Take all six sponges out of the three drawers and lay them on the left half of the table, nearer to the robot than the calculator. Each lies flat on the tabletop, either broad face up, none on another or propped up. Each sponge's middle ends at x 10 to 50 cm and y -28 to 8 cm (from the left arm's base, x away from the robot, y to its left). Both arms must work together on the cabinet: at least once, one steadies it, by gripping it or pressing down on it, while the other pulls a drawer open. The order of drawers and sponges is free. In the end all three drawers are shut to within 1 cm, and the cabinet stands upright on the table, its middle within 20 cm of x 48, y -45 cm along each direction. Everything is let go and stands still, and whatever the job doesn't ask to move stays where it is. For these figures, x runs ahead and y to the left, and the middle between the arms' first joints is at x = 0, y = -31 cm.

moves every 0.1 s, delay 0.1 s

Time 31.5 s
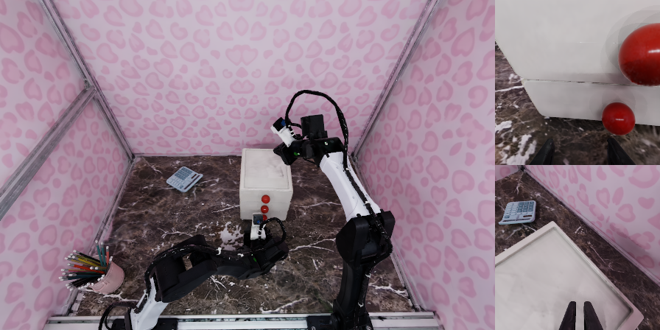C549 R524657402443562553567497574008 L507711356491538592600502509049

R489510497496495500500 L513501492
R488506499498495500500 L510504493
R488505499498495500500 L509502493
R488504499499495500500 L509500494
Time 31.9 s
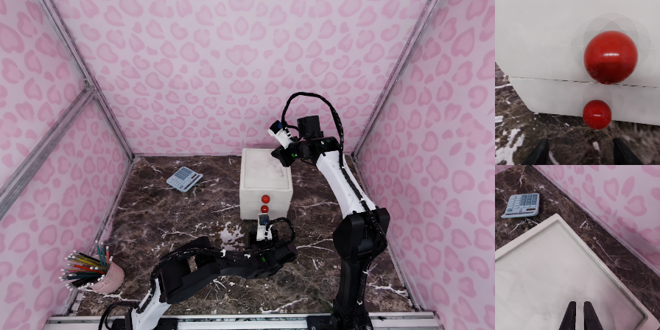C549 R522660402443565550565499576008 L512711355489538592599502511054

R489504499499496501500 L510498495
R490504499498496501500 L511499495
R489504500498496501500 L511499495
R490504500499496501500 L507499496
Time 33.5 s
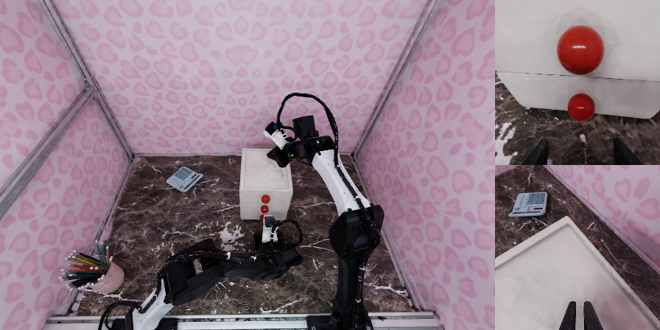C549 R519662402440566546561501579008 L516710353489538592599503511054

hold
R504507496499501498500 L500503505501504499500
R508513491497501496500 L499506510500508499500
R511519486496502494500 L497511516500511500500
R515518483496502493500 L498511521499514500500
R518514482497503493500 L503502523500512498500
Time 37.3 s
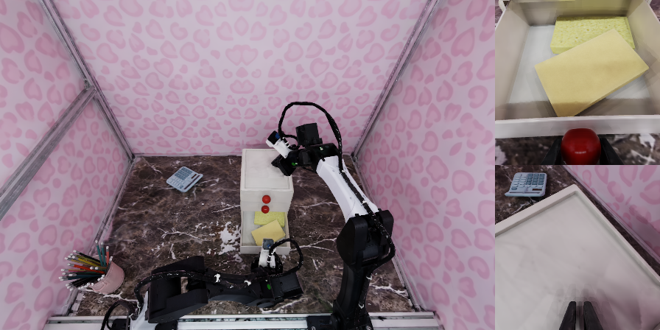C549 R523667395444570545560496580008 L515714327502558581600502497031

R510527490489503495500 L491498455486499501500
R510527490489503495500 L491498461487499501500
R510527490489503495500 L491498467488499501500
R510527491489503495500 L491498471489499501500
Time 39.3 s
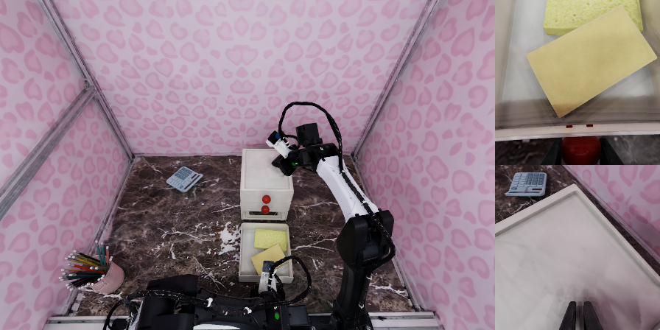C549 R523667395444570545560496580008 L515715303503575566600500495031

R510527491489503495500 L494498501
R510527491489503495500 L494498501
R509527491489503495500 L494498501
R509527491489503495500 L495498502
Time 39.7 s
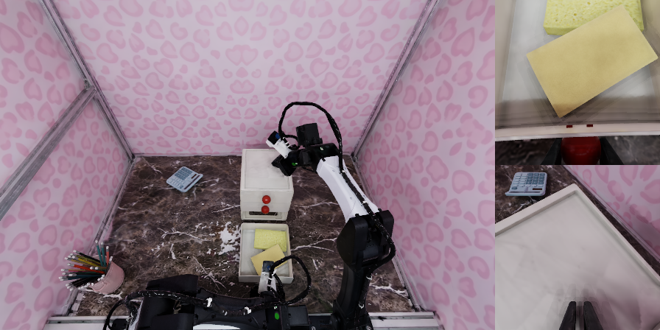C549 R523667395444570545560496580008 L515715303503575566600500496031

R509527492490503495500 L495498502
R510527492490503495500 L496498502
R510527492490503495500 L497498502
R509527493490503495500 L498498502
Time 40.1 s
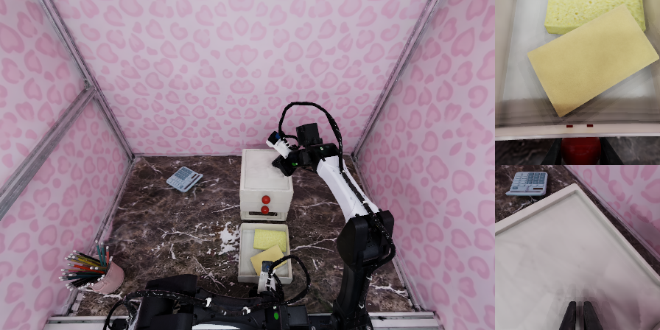C549 R523667395444570545560496580008 L514715303502576565600501496031

R509527493490503495500 L498498502
R509527493490503495500 L498498503
R509527493490503495500 L499498502
R509527493490503495500 L499498502502500500519
R509527493490503495500 L499498502502500500519
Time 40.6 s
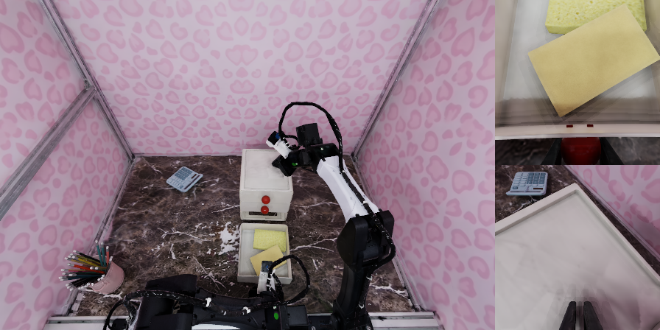C549 R523667395444570545560496580008 L513714303501576565600501497034

R509527493490503495500 L502499502502501500513
R509527493490503495500 L509501502502502498500
R509527493490503495500 L509502502
R509527493490503495500 L509503501
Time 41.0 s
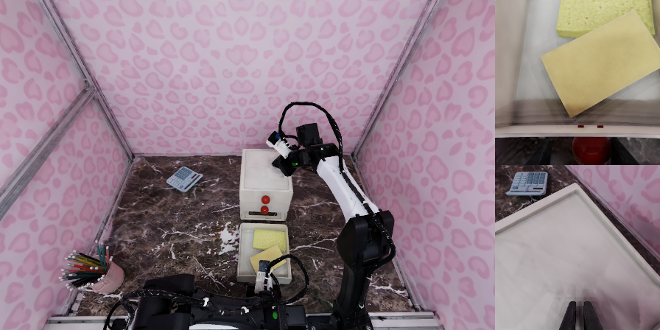C549 R524667395444570545560496580008 L511713303499575566600503498049

R509527493490503495500 L508492488497509501509
R509527493490503495500 L505480476493516505509
R509527493490503495500 L504471476490521507514
R509527493490503495500 L503464481487524508510
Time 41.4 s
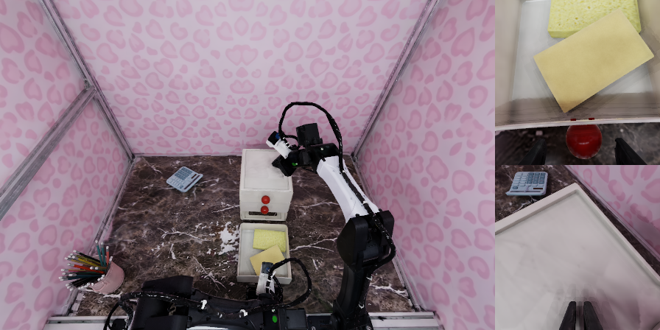C549 R524667395444570545560496580008 L513711301503575566599504490060

R509527493490503495500 L503465492486525509515
R509527493490503495500 L503469497485526511510
R509527493490503495500 L504477504485526512511
R509527493490503495500 L506482508485527512506
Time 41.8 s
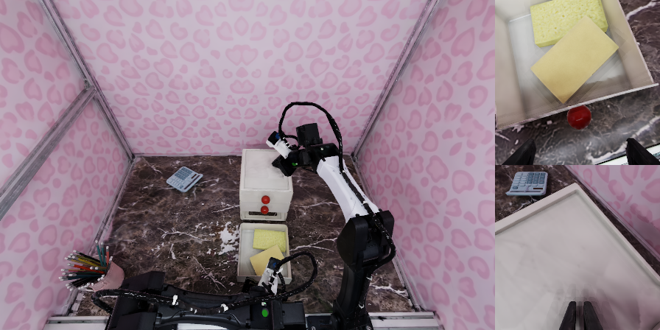C549 R524667395444570545560496580008 L513699300511583555593511465079

R509527493490503495500 L510492515485528511500
R509527493490503495500 L513498520485529510500
R509527493490503495500 L516503525484530510500
R509527493490503495500 L520509527484531509500
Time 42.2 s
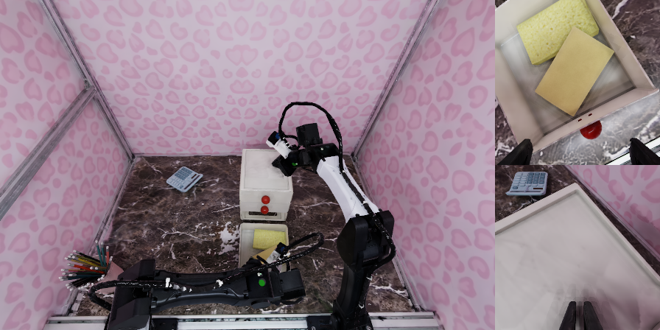C549 R524667395444570545560496580008 L514695309512590543582515445082

R509527493490503495500 L521515526484530510500
R509527493490503495500 L518517520485528509500
R509527493490503495500 L516513514487525507500
R509527493490503495500 L512509504490518503500
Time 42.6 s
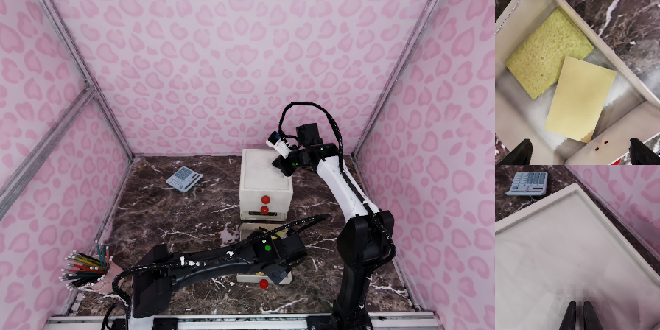C549 R524667395444570545560496580008 L518699320510595530566516427082

R509527493490503495500 L511507502491515502500
R509527493490503495500 L511507503491513502500
R509527493490503495500 L513507506491511501500
R509527493490503495500 L510508508492509501500
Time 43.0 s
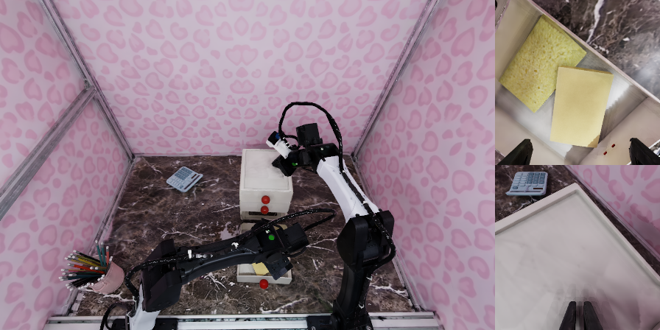C549 R524667395444570545560496580008 L520699321510596525557515419082

R509527493490503495500 L508508505492508501500
R509527493490503495500 L508508503493508501500
R509527493490503495500 L509507503493508500500
R509527493490503495500 L509508504493507500500
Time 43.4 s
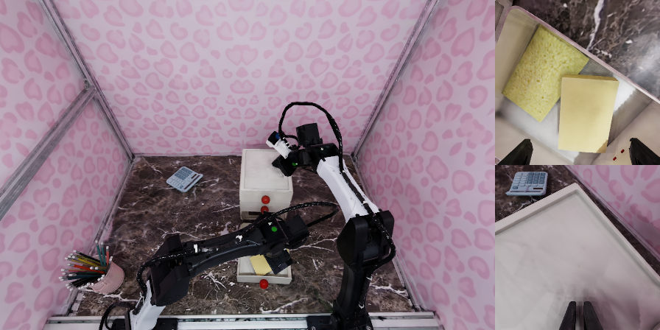C549 R524667395444570545560496580008 L520700325509597521551514415082

R509527493490503495500 L508507502493506499500
R509527493490503495500 L508506500494504499500
R509527493490503495500 L507506497494503499500
R509527493490503495500 L508505497495502498500
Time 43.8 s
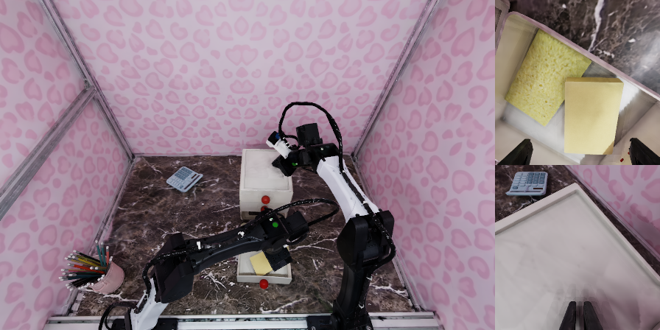C549 R524667395444570545560496580008 L520700326508598519548513413082

R509527493490503495500 L508505497495502498500
R509527493490503495500 L508506497495501498500
R509527493490503495500 L507505498496501498500
R509527493490503495500 L504503499497500498500
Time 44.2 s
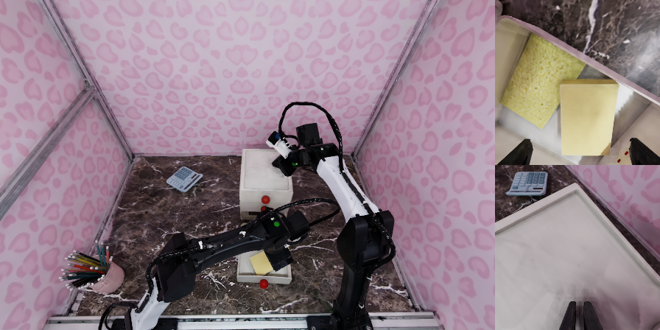C549 R524667395444570545560496580008 L522701326508598517546511412082

R509527493490503495500 L502501500
R509527493490503495500
R509527493490503495500
R509527493490503495500
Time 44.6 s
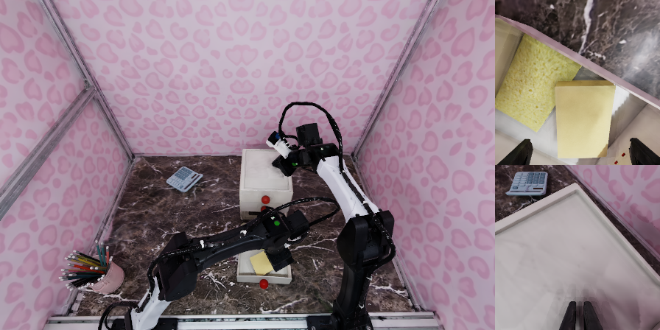C549 R524667395444570545560496580008 L522702325509599514547508412082

R509527493490503495500
R509527493490503495500
R509527493490503495500
R509527493490503495500
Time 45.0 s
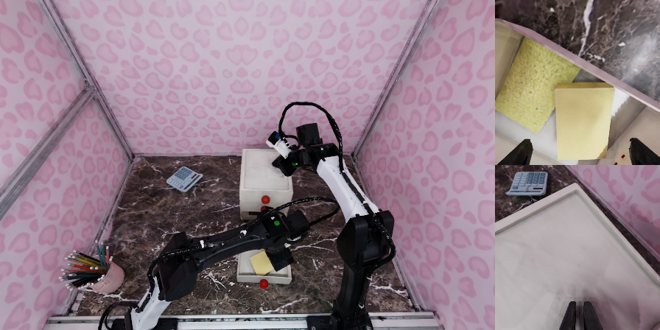C549 R524667395444570545560496580008 L523702325510598514547508412082

R509527493490503495500
R509527493490503495500
R509527493490503495500 L498511499
R509527493490503495500 L497522497501501501500
R509527493490503495500 L496530496
R509527493490503495500 L499528497
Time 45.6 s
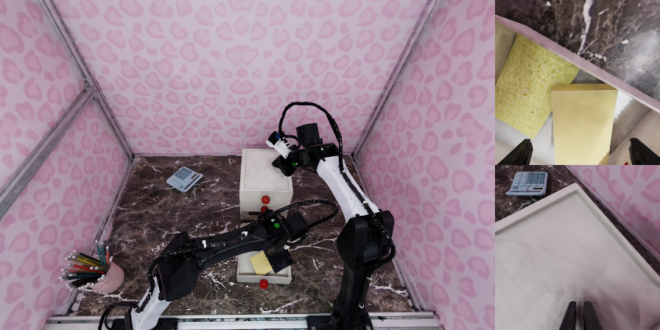C549 R524667395444570545560496580008 L521707325509599513546508412082

R509527493490503495500 L503520502502501497500
R509527493490503495500 L504518504503501497500
R509527493490503495500 L503517505503501498500
R509527493490503495500 L502518506503501499500
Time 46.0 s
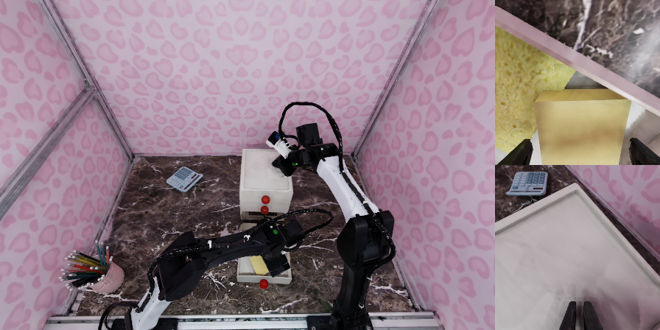C549 R524667395444570545560496580008 L521715324509599514546508412082

R509527493490503495500 L501513505
R509527493490503495500 L499510503
R509527493490503495500 L498508502
R509527493490503495500 L497507502
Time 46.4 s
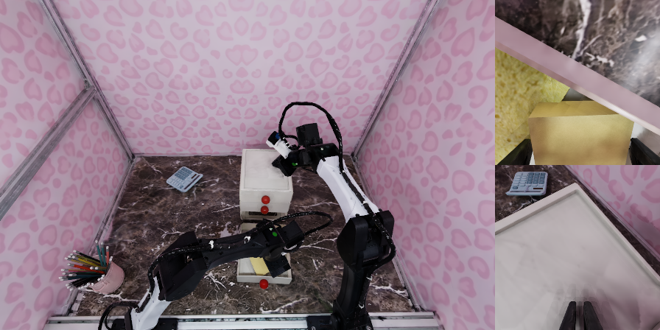C549 R524667395444570545560496580008 L522717325512598515545508411082

R509527493490503495500 L496507501501500502494
R509527493490503495500 L496507501501500503494
R509527493490503495500 L496506501500500503489
R509527493490503495500 L497504500500500502489
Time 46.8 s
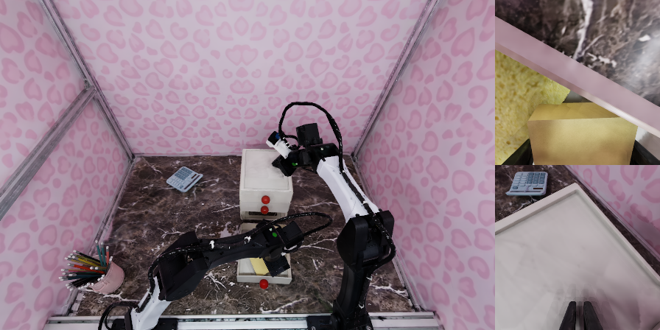C549 R524667395444570545560496580008 L522718325511598516545509411075

R509527493490503495500 L498501500500500501489
R509527493490503495500 L499499500500500500489
R509527493490503495500 L499499500500500500489
R509527493490503495500 L499499500500500500489
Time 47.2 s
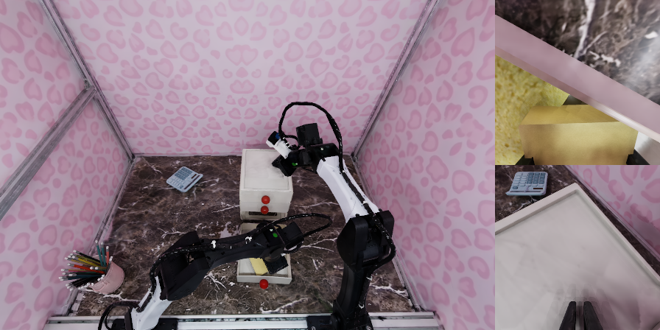C549 R524667395444570545560496580008 L521719326510598516545510411059

R509527493490503495500 L499499500500500500489
R509527493490503495500 L499499500500500500494
R509527493490503495500 L499499500500500500494
R509527493490503495500 L499475500500500500494
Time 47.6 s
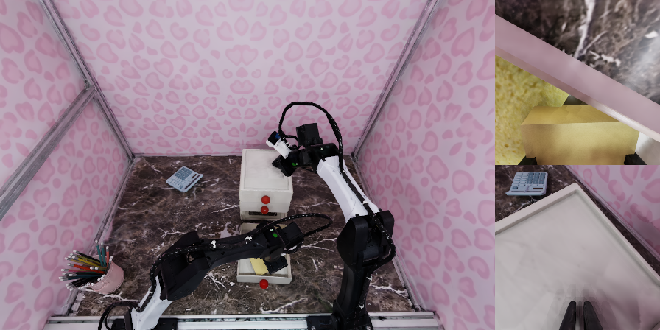C549 R524667395444570545560496580008 L521719326510598516545510411057

R509527493490503495500 L499451500500500500504
R509527493490503495500 L502428501
R509527493490503495500 L503414502
R509527493490503495500 L498435499
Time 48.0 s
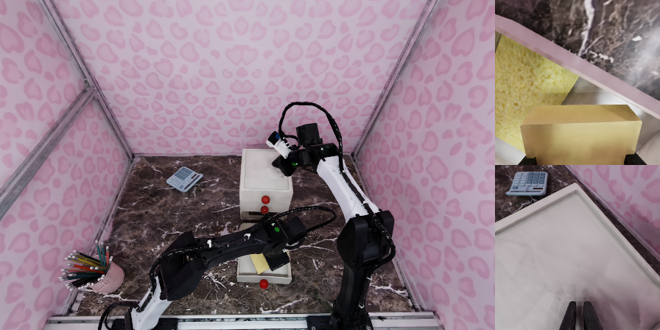C549 R524667395444570545560496580008 L522708326509598516545510411057

R509527493490503495500 L492462495
R509527493490503495500 L488484494498500503500
R509527493490503495500 L492490496
R509527493490503495500 L498489498
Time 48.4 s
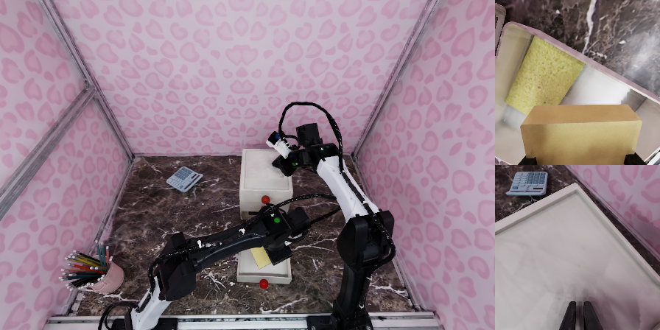C549 R524667395444570545560496580008 L521698326508599515545510411057

R509527493490503495500 L501488500
R509527493490503495500 L503488501501500497500
R509527493490503495500 L503490501501500497500
R509527493490503495500 L503492500501500497500
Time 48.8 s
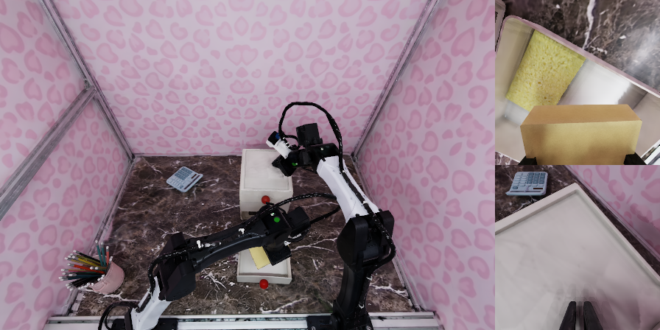C549 R524667395444570545560496580008 L521697326507599515545510411057

R509527493490503495500 L501494500
R509527493490503495500 L501495500
R509527493490503495500 L501497500
R509527493490503495500
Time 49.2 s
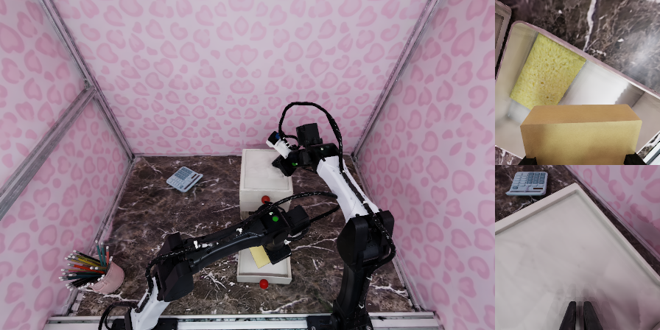C549 R524667395444570545560496580008 L521695326509598516545510411057

R509527493490503495500 L501504500
R509527493490503495500 L501504500
R509527493490503495500 L500504499
R509527493490503495500 L500504499
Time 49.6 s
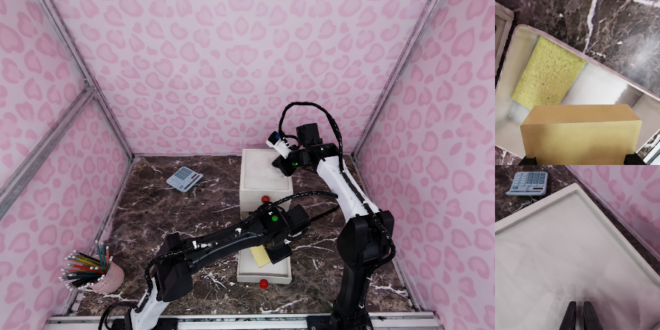C549 R524667395444570545560496580008 L521694326510598516545510411057

R509527493490503495500 L499504499
R509527493490503495500 L500502499
R509527493490503495500 L500502499
R509527493490503495500 L500502499
R509527493490503495500
R509527493490503495500 L499502500
R509527493490503495500 L500502500
R509527493490503495500 L500502500
R509527493490503495500 L485503502499503501500
R509527493490503495500 L470503504499507501500
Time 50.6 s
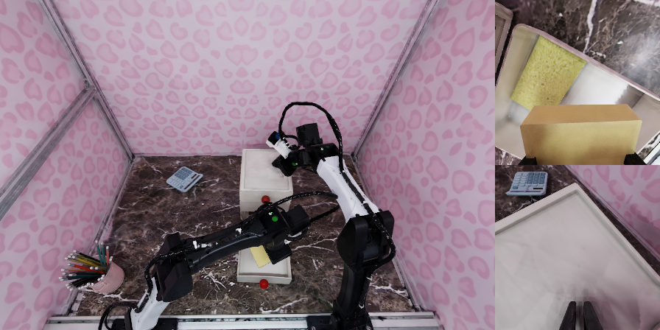C549 R524667395444570545560496580008 L521695326510598516545510411057

R509527493490503495500 L458501507499511501500
R509527493490503495500 L459490511500513498500
R509527493490503495500 L465486511501515495500
R509527493490503495500 L466490509501516496500
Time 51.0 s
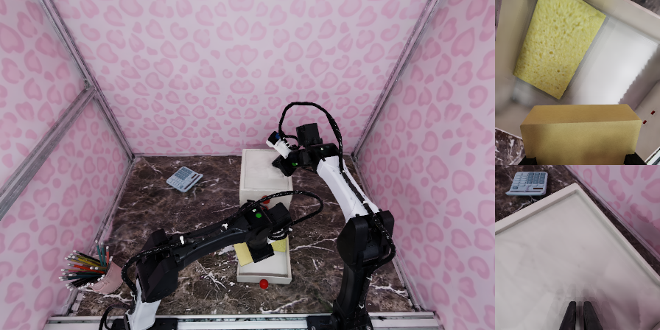C549 R524667395444570545560496580008 L506698328506599512538509408057

R509527493490503495500 L464495507500517497500
R509527493490503495500 L463497507500518497500
R509527493490503495500 L464496507500518497500
R509527493490503495500 L464495507500518497500
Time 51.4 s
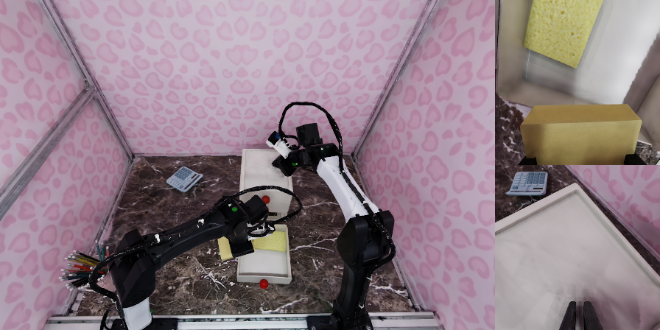C549 R524667395444570545560496580008 L492698330507599510526507404057

R509527493490503495500 L464495507499518497500
R509527493490503495500 L463497506499518498500
R509527493490503495500 L463500507499520498500
R509527493490503495500 L463501507499521499500
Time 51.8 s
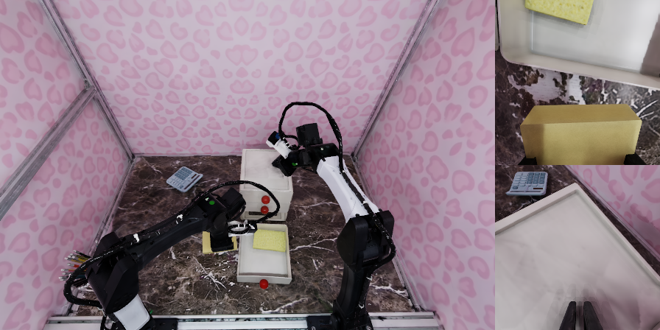C549 R524667395444570545560496580008 L476698333509599507512505401057

R509527493490503495500 L465502507498521499500
R509527493490503495500 L468507511498524499500
R509527493490503495500 L470513513497527499500
R509527493490503495500 L483522517496530499500
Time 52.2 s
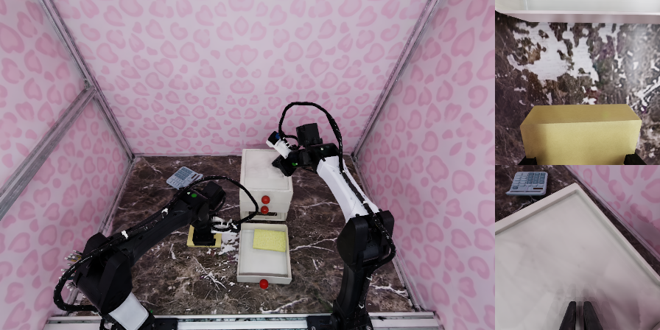C549 R524667395444570545560496580008 L465699337509600504497504400057

R509527493490503495500 L497531520495531500500
R509527493490503495500 L509540519495529500500
R509527493490503495500 L515540520497525498500
R509527493490503495500 L514528517500519497500
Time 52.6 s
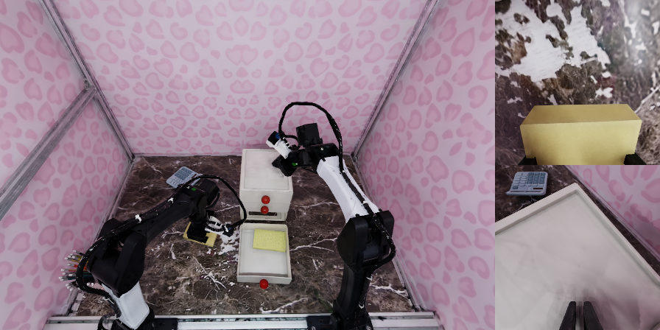C549 R524667395444570545560496580008 L461712343506600495470497405057

R509527493490503495500 L512523512501512496500
R509527493490503495500 L510521508501507496500
R509527493490503495500 L507522504500504497500
R509527493490503495500 L504526499498503498500
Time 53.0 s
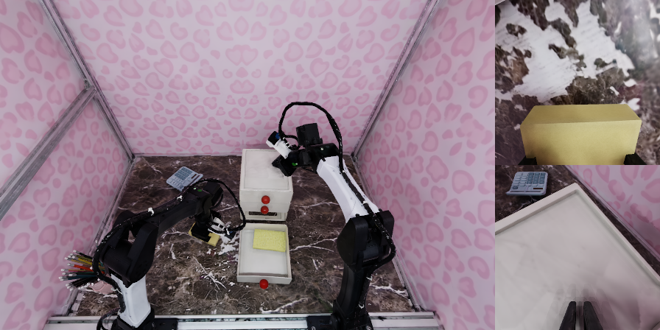C549 R524667395444570545560496580008 L464718347508600498461501408057

R509527493490503495500 L503521497497502499500
R509527493490503495500 L503513497497501498500
R509527493490503495500 L504507497497501498527
R509527493490503495500 L503506496497501499527
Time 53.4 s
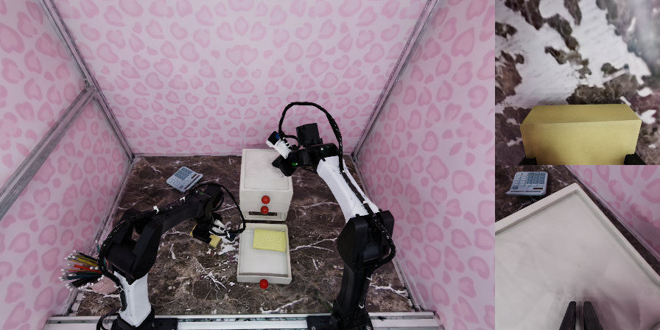C549 R524667395444570545560496580008 L464721348508600498460502408067

R509527493490503495500 L502506495497501499517
R509527493490503495500 L502506495496501499500
R509527493490503495500 L501505495497501499500
R509527493490503495500 L501504495
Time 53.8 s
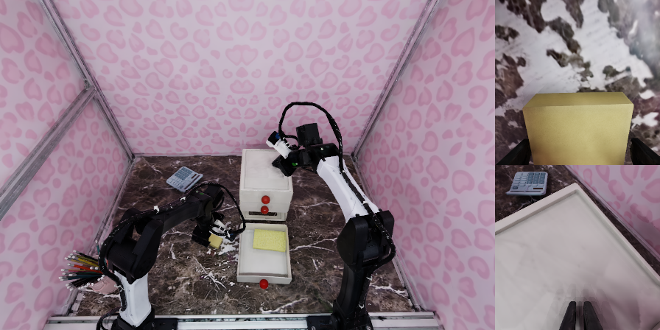C549 R524667395444570545560496580008 L464722347509600497460501408083

R509527493490503495500 L500479497
R509527493490503495500 L500455498
R509527493490503495500 L514439496500496498494
R509527493490503495500 L529430495503491494494
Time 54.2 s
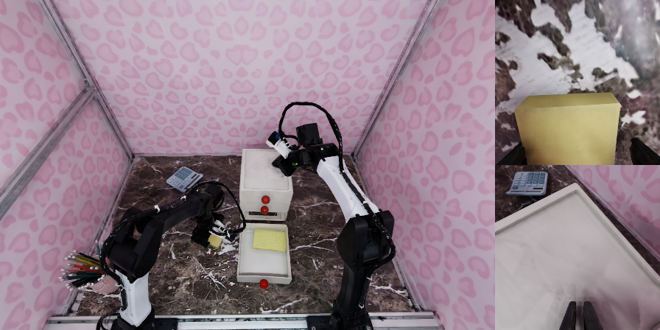C549 R524667395444570545560496580008 L464719346508599494459498409082

R509527493490503495500 L538441489503488493489
R509527493490503495500 L541455483501486493489
R509527493490503495500 L540467484500484493489
R509527493490503495500 L526475491501486495489
